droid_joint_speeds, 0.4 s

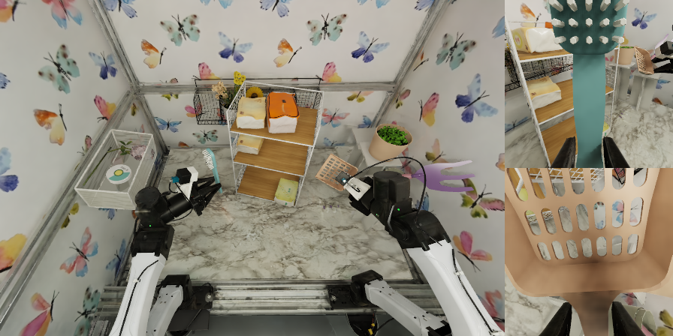R joints 16 50 66 -51 17 -47, 266 -281 327, 84 -6 -55, 43 -55 71, 36. L joints 0 43 41 2 54 -1, 252 178 367, 61 -79 0, -79 -61 0, 24. Camera -120 62 896, 63 0 -77, -1 -100 -1

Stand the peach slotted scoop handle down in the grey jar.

[-0.15, -0.02, 0.08, 0.14, 0.19, 0.44, 0.67, 0.00, 0.00, 0.00, 0.00, 0.00, 0.00, 0.80]
